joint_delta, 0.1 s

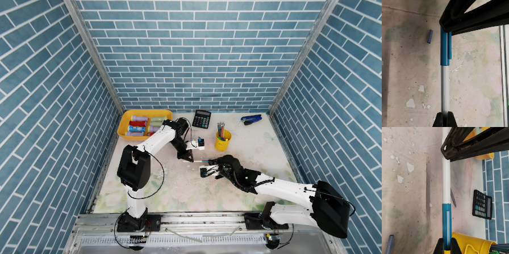R joints 51 71 33 4 12 -60, 256 -47 130, 67 50 -55, 64 0 77, 7. L joints -28 109 91 -72 35 57, 267 51 133, -28 -50 -82, -94 0 33, 6. Camera -126 64 883, 64 -1 -77, -2 -100 0

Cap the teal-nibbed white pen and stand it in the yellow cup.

R503500502491508503493 L501497496498499494494
